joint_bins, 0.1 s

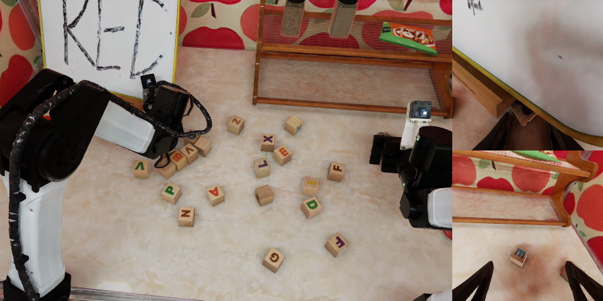R joints -2 90 23 42 9 -6, 390 -340 88, 90 -18 -39, -13 -98 16, 95. L joints -22 119 57 17 -34 -29, 467 212 13, 75 30 -59, 36 -93 -1, 46. Camera -119 4 712, 58 4 -81, 7 -100 1

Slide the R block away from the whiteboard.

128 128 128 128 128 128 255 131 121 121 132 139 137 135
